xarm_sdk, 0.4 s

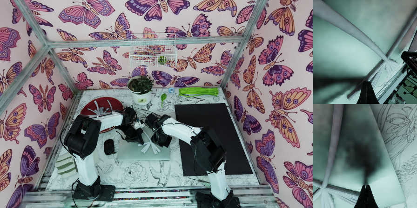R 264 -14 33, 0 1 -100, -37 -93 -1, 0. L 270 100 31, -23 -59 -78, -7 -79 61, 0. Camera -102 -29 881, 62 6 -78, 8 -100 -2
right.set_servo_cartesian([264.3, -14.2, 32.9, -179.5, 0.3, -22.0])
right.set_gripper_position(0)
left.set_servo_cartesian([270.4, 100.0, 31.4, 141.7, 8.0, -11.3])
left.set_gripper_position(0)

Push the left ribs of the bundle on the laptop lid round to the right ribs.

right.set_servo_cartesian([243.4, 2.6, 26.0, -179.5, 0.3, -21.9])
right.set_gripper_position(5)
left.set_servo_cartesian([267.4, 104.3, 16.2, 142.3, 9.7, -10.8])
